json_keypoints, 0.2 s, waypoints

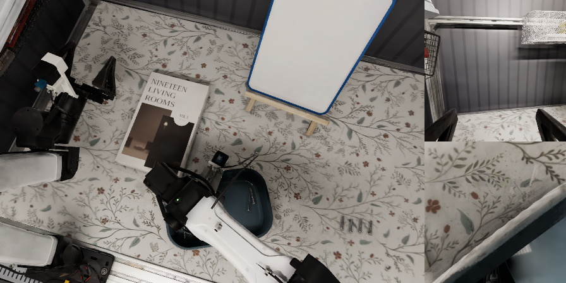R 239 38 18, 34 -8 -94, -24 -97 -1, 11. L 421 338 229, 96 -13 26, -13 -99 -2, 90. Camera 136 -5 750, 31 8 -95, 27 -96 0
{"right": {"points": [197.6, 47.1, 130.3, 242.5, 53.0, 18.1, 234.8, 22.6, 17.8]}, "left": {"points": [306.4, 354.0, 198.2, 414.2, 284.1, 228.1, 428.2, 392.8, 230.7]}}

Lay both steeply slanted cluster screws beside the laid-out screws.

{"right": {"points": [197.6, 46.9, 130.2, 241.5, 48.1, 18.0, 236.2, 26.8, 17.8]}, "left": {"points": [306.4, 354.0, 198.3, 414.2, 284.2, 228.3, 428.1, 392.9, 230.9]}}
